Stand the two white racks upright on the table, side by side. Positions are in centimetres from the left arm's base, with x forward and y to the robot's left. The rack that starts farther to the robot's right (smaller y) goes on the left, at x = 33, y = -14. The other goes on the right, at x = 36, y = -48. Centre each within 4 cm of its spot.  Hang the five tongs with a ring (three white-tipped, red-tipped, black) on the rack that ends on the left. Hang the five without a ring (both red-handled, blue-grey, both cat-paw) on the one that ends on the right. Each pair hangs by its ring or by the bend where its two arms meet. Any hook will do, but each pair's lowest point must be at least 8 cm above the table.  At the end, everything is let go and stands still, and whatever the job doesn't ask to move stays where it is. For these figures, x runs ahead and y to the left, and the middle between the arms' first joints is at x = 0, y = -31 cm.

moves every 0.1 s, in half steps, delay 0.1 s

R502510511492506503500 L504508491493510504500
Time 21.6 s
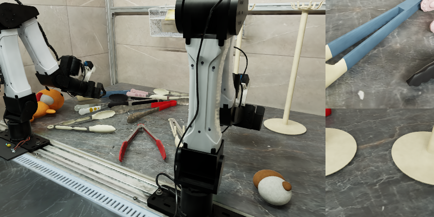C520 R567575435558533574580496440094 L427581518532544584593500464095

R505520523484514505500 L508518483486520511500
R503520550478518506500 L506516480479526515500
R498514569476520508500 L506506482480530517500
R493510584474522511500 L504494488478530518500
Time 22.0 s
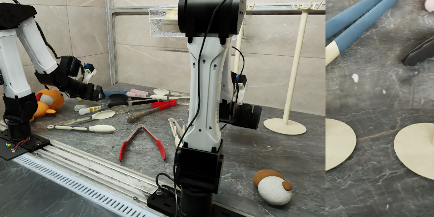C520 R566577443560541569578493437094 L427584515536553577590502457095

R488516587471524513500 L503494486473530521500
R481518592470524516500 L500494481467530523495
R478522589469526519500 L499494475465528524495
R471522579468526520490 L499494461464532522493
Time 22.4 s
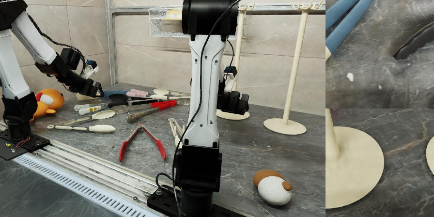C520 R563576462561551560573491433094 L427581515539565566584504446091

R468522569467526518490 L503496448462536519495
R462520556466524517486 L505492443464536518493
R458520547465524515491 L507486444467534516495
R460516541469522515486 L508482448472530515493
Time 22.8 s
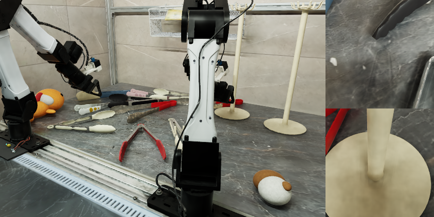C520 R557576479560563549569490428077 L428579510541577548575502434082

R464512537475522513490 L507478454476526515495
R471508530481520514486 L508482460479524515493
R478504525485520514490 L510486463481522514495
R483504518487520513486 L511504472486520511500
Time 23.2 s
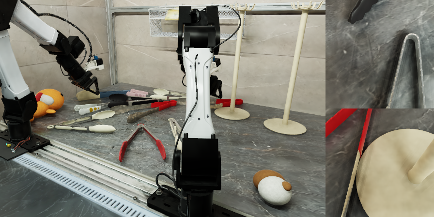C520 R552575490558570541563492423058 L428576506539584537567501426073

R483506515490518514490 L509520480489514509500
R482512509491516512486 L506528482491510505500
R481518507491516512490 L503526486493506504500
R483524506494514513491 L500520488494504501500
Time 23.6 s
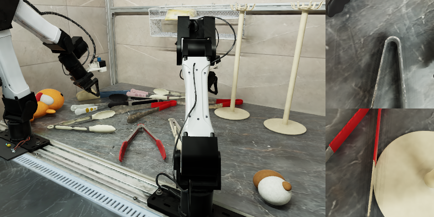C520 R551573495557574536557496418040 L429579504538587532564500423073

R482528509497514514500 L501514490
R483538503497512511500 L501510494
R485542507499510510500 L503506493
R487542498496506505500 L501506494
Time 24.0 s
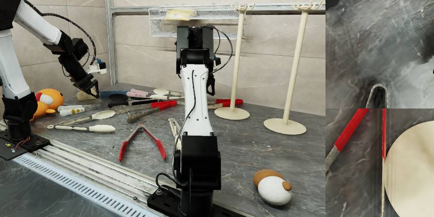C520 R550578497555577533552500415036 L429580503538587531564500423073

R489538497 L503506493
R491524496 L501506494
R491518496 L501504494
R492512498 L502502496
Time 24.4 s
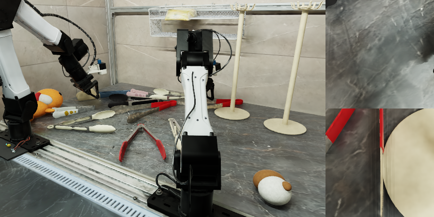C520 R550581497554578532551499414036 L429581503538588530563500422073

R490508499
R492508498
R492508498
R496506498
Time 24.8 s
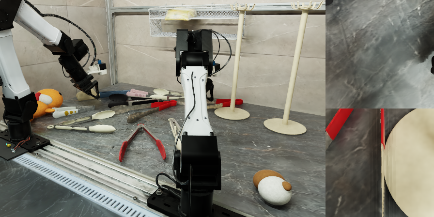C520 R548581497554578532552500414036 L429581503538587530563499422073

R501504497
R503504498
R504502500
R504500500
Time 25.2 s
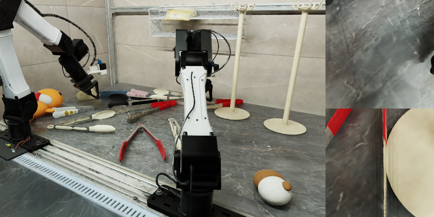C520 R548582497554578532552499414036 L429581503538588529563499422073

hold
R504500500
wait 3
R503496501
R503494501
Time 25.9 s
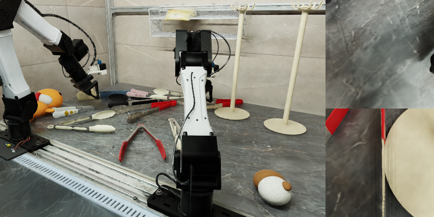C520 R548582497554578531551499414036 L429581503538588529563499422073

R502496499
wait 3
R504512502 L511494503497508502500
R508526505 L519488505492518503500
R507540507 L538476519491526501500
R507556507 L548466529492532498500
R505564504 L565468540492540498500
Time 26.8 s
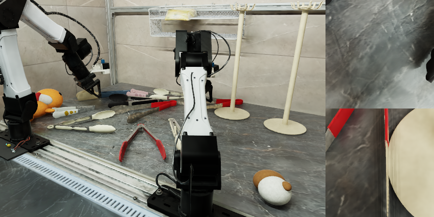C520 R548584498554577532551500414036 L434578506540589522555496417073

R506564501 L575474545489546497500
R506552501 L589490556489550497494
R507542503 L596504560492554498494
R507536503 L597508558495552496488
